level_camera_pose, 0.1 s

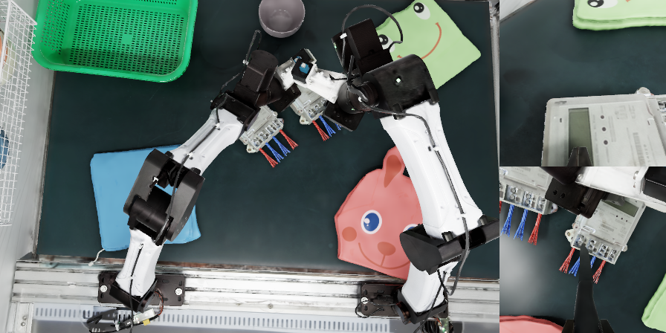R 170 729 225, -11 98 19, 47 -11 87, 18. L 114 877 331, 69 57 45, 54 1 -84, 0. Camera 940, 0 99 13, 100 0 0
R543682306489598519547489587018 L528719333569557545554501416000

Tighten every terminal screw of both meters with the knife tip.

R543683306489598518588501547000 L528722332568559543554500416000
